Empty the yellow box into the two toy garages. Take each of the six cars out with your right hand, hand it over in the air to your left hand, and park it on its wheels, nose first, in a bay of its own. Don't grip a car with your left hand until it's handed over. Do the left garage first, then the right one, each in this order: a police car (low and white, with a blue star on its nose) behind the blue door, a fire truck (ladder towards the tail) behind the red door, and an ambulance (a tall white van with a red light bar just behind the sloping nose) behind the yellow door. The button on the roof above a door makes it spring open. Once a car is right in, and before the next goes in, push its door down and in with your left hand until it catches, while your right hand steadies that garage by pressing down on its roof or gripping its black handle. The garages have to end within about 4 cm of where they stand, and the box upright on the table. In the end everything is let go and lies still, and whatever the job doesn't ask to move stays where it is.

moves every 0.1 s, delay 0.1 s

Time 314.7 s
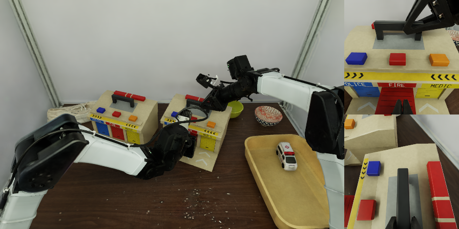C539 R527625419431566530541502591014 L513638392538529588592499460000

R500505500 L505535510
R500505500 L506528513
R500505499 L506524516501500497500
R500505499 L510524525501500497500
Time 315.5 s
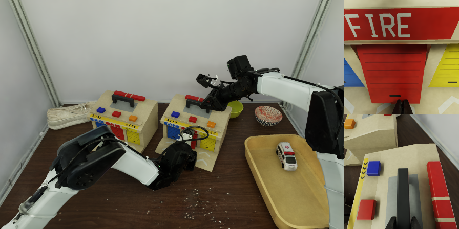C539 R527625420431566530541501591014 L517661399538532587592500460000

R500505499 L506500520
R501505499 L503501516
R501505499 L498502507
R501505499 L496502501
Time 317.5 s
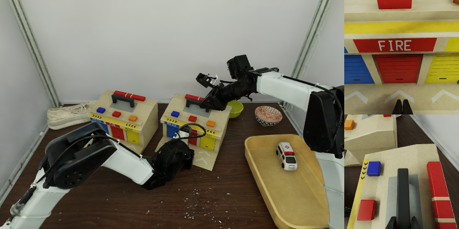C539 R527625420431566530541502591014 L514655395539531586591501458000

R502497498 L500482499
R502497498 L500482499
R502497498 L500487500
R502497498 L500495500
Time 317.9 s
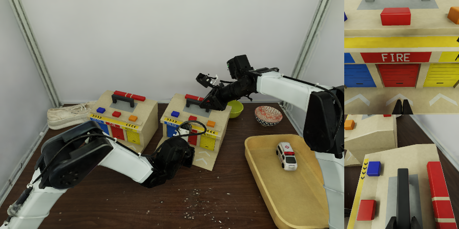C539 R527625420431566530541502591014 L514651395539530587591500459000

R502497498 L499503500
R502497498 L499506500
R501497498 L500505500
R501497499 L500504500
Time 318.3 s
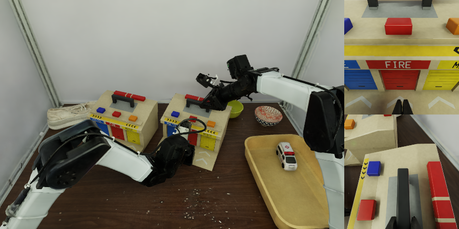C539 R527625420431566529540502591014 L514649395539529587591499460000

R501497499 L500504500
R501498499 L500504500
R501498499 L500504500
R501497500 L500504500
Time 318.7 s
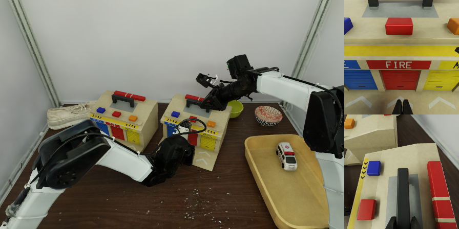C539 R527625420431567529541502591014 L514649395539530587591499460000

R501498500 L500504500
R501498500 L500504500
R501498500 L500503500
R501498499 L500503500
R501498499 L500503500
R500498499 L500503500
R511488495500501500540 L498497497498500502500
R521479490500501500540 L496490495496500502500
R529469487502500501540 L495484492494500503500
R521462501511497503519 L496481493496500502500
R518458508516497505516 L498465491496502500500
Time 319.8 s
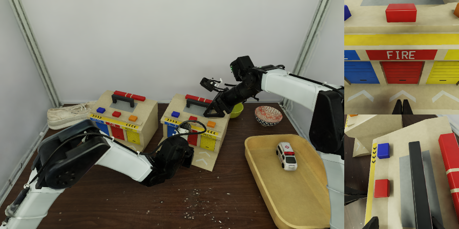C539 R533625412436574522545514588057 L512652394537535586592501460000

R514461509517495505509 L499456489495504500500
R515473504518498505500 L502458489495506501500
R519480501519501504500 L507461490495509500500
R522485500521505504500 L512468493497510500500
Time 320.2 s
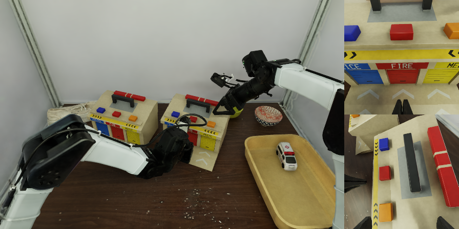C539 R543622406438575522550517585069 L511643392539539583590501457000

R521483507524508504500 L515472495497512500500
R523484514526511504500 L517467498499512499500
R525486516527513503500 L519460500501513498500
R528488516527515503500 L519455501502513498500
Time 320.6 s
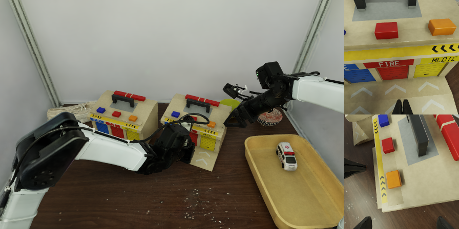C539 R551626397441576528559516579069 L514644389544545578587500450000

R530488516527516502500 L519452502502514497500
R526484519527514502500 L517453502502513497500
R527484519527515501500 L516453502502513497500
R528485518527515500500 L514454503503513498500
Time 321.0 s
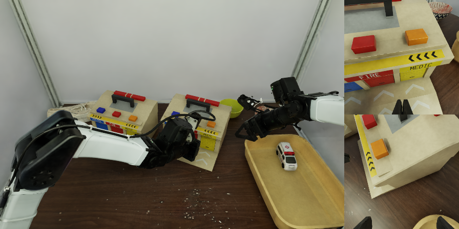C539 R562631390449575542574512567069 L520639388554547570580499439000

R527486517525514500500 L513455504503512498500
R529485516525515499500 L513454504503513497500
R531484517525516499500 L514454503503513497500
R529485516525515499500 L513456503503512497500
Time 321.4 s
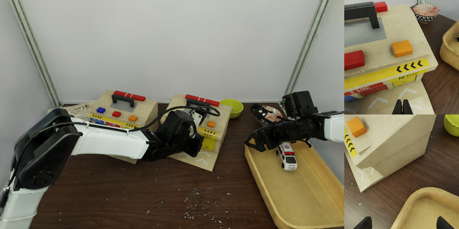C539 R571637384459575552584509553069 L524635388560548564573499432000

R531485514524515498500 L512458503503512498500
R532484514524516498500 L512461503502512498500
R530483515524514498500 L510465504502511499500
R532484513523515497500 L510469507502510499500
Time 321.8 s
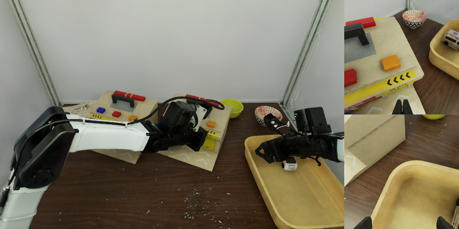C539 R580641378469574560592506539069 L527629388566547559567499426000

R533484512523516497500 L510475509502509499500
R531484512522515496500 L509482510501508500500
R534485510522515496500 L510490516501507500500
R534484512522515496500 L510495520500505501500
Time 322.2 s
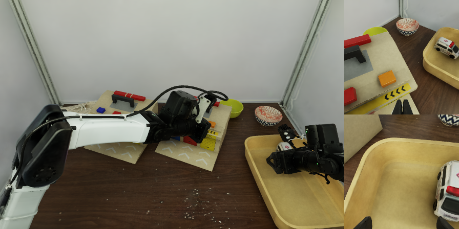C539 R590647371483573567598504521069 L531623390570546554562498421000

R533484512521514496500 L510495522501505501500
R523479517520510495500 L507493517501504500500
R519476519520507495500 L505492515501503500500
R518475520520506495500 L504490514501503500500
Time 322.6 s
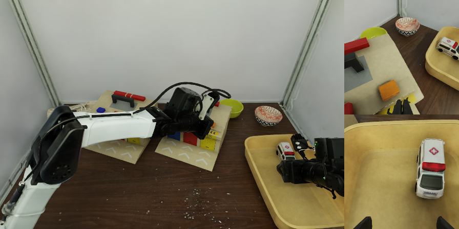C539 R597650367493572569600503508069 L533625394571547553561498421000

R518477518519506495500 L505489516502503499500
R517477518519505495500 L504490516502502499500
R514475520518503494500 L502492514
R513474521518502494500 L502491512
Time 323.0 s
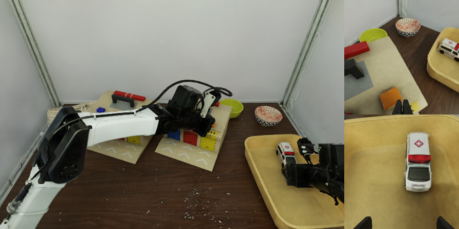C539 R601652364499570571600502499069 L535625397571547552560498420000

R512474522518502494500 L502490511
R512475521518502494500 L502488512502502499500
R512475520517502494500 L502488513502502499500
R510473522517501494500 L500489512502502499500
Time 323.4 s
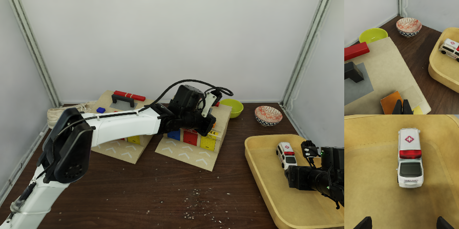C539 R603653363502570571600502495069 L536626399571548552560498420000

R508471524517500494500 L499489509502502499500
R506473524517499494500 L498490507502502499500
R505473524516498494500 L499488506502502499500
R505473524516498494500 L499488506502502499500
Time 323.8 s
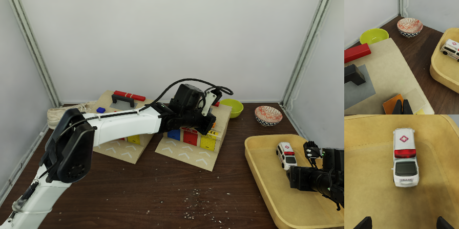C539 R604653363504569572600502493069 L536626400571548552560498420000

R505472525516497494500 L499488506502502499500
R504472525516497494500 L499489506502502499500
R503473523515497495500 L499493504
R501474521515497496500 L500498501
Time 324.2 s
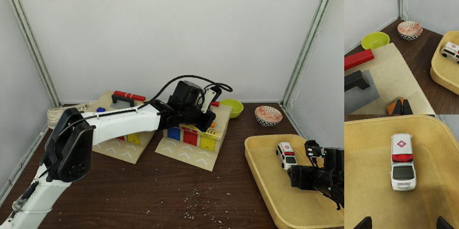C539 R606652364505567574600500493069 L536623401572546552559499419000

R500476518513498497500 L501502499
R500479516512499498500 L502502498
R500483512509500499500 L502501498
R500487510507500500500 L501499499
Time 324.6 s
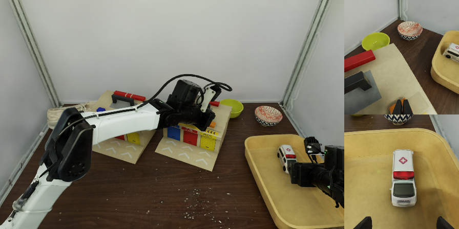C539 R606649367506561579600497495069 L535624402572547551559499419000

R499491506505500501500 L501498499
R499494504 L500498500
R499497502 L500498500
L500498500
